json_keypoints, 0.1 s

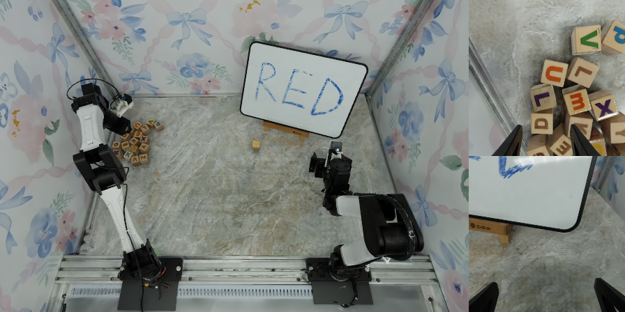R 383 -315 80, 90 -15 -41, -13 -99 8, 93. L 521 479 79, 32 -10 -94, -45 -89 -6, 47. Camera -104 12 972, 48 2 -88, 1 -100 -2
{"right": {"points": [274.8, -296.7, 129.1, 390.1, -258.5, 75.6, 375.8, -370.6, 84.8]}, "left": {"points": [483.6, 490.9, 192.3, 506.2, 449.5, 77.0, 536.7, 509.4, 81.1]}}

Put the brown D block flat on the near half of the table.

{"left": {"points": [484.1, 490.5, 191.2, 505.8, 448.7, 75.7, 536.5, 508.6, 79.5]}}
